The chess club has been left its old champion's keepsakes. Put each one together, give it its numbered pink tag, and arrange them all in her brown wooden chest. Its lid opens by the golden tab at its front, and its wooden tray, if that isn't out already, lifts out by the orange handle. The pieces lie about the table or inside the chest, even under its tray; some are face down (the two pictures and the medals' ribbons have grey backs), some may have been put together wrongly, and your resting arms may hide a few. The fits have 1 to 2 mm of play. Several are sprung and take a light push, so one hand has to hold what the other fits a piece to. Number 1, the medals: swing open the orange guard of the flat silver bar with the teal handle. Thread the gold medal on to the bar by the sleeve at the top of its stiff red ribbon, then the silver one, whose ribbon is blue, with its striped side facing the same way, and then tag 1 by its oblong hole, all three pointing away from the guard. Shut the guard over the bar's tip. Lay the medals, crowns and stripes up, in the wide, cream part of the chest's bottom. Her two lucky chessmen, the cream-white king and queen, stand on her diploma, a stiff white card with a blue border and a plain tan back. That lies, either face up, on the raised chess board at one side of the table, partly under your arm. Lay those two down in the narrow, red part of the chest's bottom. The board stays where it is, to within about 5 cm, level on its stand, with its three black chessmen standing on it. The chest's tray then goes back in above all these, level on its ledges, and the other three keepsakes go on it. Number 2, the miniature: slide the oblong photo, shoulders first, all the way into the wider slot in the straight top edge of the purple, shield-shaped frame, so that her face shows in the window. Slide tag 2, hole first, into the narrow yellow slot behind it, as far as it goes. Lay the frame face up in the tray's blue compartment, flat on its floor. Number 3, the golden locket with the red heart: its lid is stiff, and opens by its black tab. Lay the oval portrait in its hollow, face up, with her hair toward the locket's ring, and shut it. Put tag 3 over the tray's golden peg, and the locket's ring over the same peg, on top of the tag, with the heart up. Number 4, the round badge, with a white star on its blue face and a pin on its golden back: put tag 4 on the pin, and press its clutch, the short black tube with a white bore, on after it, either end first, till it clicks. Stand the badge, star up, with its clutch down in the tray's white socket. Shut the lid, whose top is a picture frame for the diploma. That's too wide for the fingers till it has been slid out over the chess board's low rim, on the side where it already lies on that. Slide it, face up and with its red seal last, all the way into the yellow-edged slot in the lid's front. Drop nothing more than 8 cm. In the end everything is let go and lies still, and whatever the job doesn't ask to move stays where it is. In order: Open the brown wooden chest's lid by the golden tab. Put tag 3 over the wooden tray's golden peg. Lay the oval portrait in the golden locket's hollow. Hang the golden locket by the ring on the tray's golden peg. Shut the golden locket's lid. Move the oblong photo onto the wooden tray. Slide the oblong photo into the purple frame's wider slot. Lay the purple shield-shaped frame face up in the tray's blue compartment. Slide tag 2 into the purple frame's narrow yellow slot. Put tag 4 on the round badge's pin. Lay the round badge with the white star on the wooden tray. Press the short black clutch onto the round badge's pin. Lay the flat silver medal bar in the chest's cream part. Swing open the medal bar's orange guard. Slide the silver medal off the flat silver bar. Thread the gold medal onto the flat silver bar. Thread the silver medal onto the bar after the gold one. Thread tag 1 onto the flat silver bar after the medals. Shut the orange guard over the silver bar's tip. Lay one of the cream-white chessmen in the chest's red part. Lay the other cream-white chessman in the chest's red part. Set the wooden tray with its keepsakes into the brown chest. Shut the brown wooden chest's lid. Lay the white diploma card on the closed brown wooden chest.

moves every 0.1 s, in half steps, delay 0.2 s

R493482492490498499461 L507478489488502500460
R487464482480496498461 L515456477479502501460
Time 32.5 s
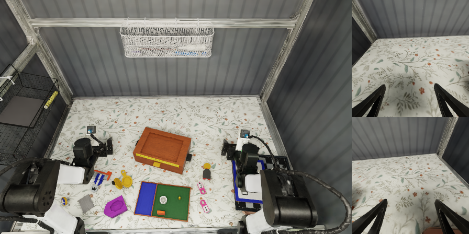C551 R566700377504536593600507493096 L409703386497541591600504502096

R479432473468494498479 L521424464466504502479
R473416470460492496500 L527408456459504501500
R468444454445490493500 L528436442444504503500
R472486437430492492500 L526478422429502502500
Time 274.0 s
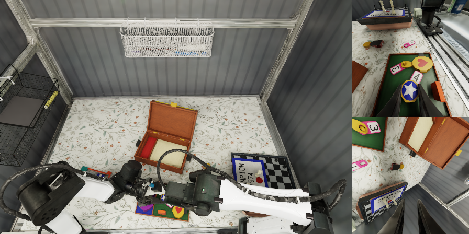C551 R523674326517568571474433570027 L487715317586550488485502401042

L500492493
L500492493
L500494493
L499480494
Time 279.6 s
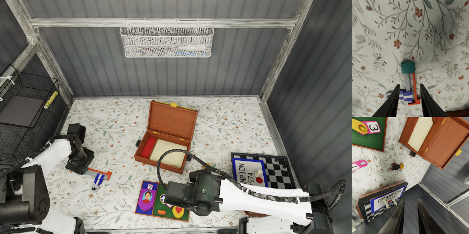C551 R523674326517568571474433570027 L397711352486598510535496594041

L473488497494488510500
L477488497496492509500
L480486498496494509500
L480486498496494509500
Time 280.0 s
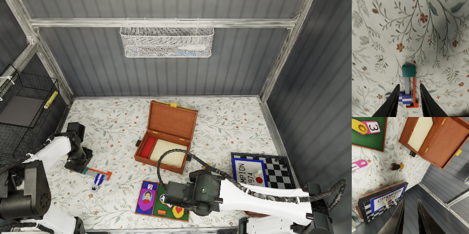C551 R523674326517568571474433570027 L395711352485599508530497595041

L481486500496496509500
L483490499496496509500
L489496497497498506500
L494500494
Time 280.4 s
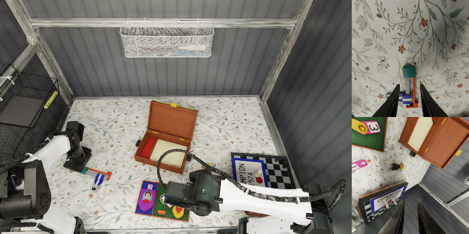C551 R523674326517568571474433570027 L394709352482598507529498596041

hold
hold
hold
hold
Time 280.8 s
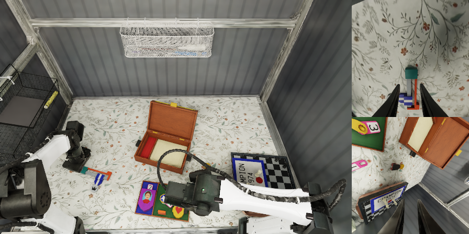C551 R523674326517568571474433570027 L393709352480598505528500596041

L499514503499500498509
L496530505499498498509
L495540508499498498506
L497542506
L499536503
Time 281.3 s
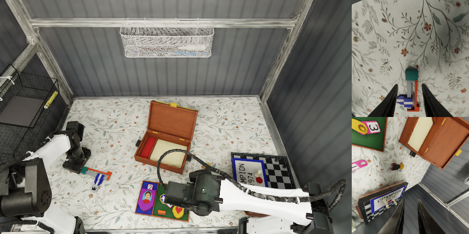C551 R523674326517568571474433570027 L392712352480598504527502596049

L501532502
L503528501
L503528501
L503528498
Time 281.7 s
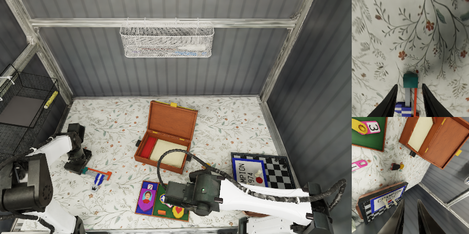C551 R523674326517568571474433570027 L392716353480598504526501596049

L503528498
L504528495
L502522496
L502516496
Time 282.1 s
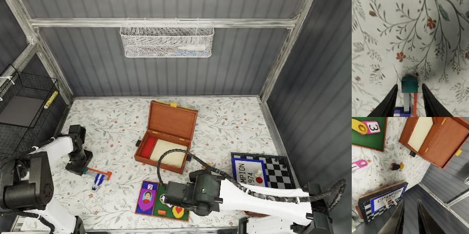C551 R523674326517568571474433570027 L392719353480598504526501596049

L502512496
L504512495
L505512492
L504510495
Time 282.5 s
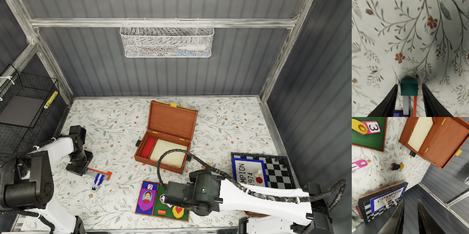C551 R523674326517568571474433570027 L391719353480598505526500596049

L503506498
L503502501
hold
L503502498
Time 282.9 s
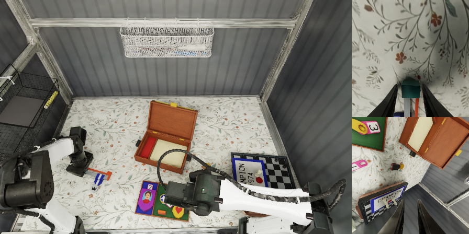C551 R523674326517568571474433570027 L391720353480598505526501596049

L503502498
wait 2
L503500498498500497460
L503500498499500498460
L501500497499500498469
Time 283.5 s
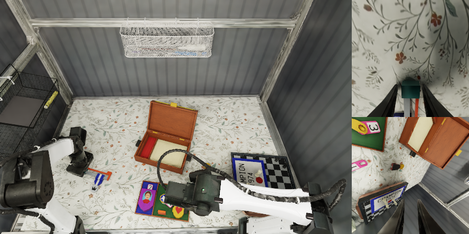C551 R523674326517568571474433570027 L392721353480598505526500596032

L501500497499500498470
L501500497499500498470
hold
hold
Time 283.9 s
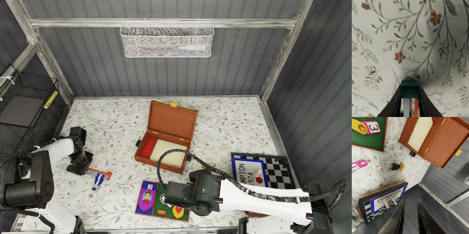C551 R523674326517568571474433570027 L392721353481598505527500596031

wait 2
R477502488500490504506 L501484497
R453506476499482510506 L501468497
R429508466500472516500 L514454496498504497490
R416512459498466520500 L524440497499508494490
R420514464497468518500 L528436504503510494490
R418516463497468518500 L549438504504518491490
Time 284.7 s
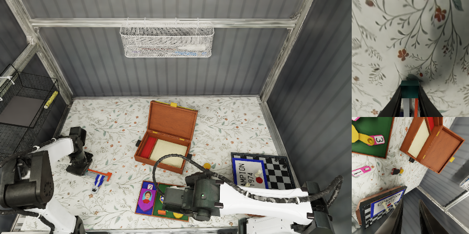C551 R516674322505568573470431566032 L393719351483599502527503596031

R412518457495466519500 L569446499501526486490
R414518458495466519500 L572452497500526484490
R409518456493464520500 L578452498499528482490
R405516454494462522500 L580452497499528482490
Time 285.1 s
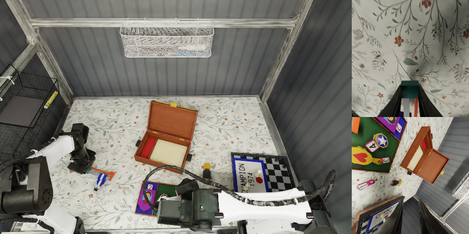C551 R505676317488567573466428561032 L402713350489599502538502593031

R408512455494464522500 L576454499499526482490
R430508465496474516500 L580454494500528481490
R452504477495482512500 L585454494499528479490
R470502485495488508500 L578458494500526481490
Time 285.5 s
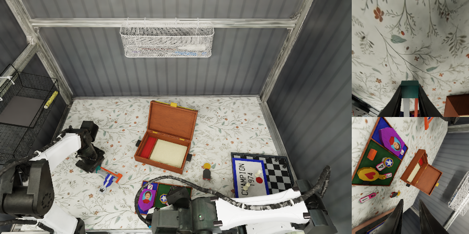C551 R495678312473566570463426556032 L413709349498600500551501586031

R478504487496490505500 L581458496499526479490
R483504487495492503500 L585462494497528479490
R486504488495494503500 L578464494498526480490
R488504488495494503500 L584472492495528480490
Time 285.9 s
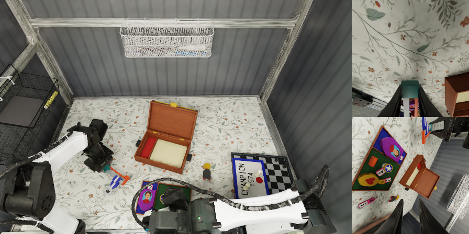C551 R492678312470566569463425555032 L425706348507600498563498578031

R490504492 L584480490491528480490
R495502496 L578482491492526482490
L583484491492526479490
L586484488492528479490
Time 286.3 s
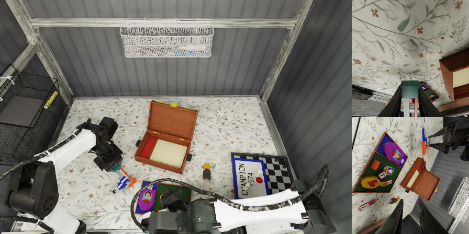C551 R491678310467567567463426556032 L438704347515599492574494568031

L583484491492526479490
L587488490491528480490
L589490489489528478490
L584490490491524480490
